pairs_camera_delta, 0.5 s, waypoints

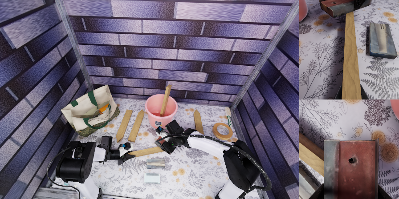R 101 279 876, -33 44 83, 64 -54 54, 62. L -101 338 873, 88 18 45, 21 70 -69, 18. Camera 885, 1 -70 -71

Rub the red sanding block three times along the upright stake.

R: position x=+31 y=-21 z=-32 rotation rx=-2.1 ry=+0.9 rz=-1.8 grip=-19 | L: grip=-18
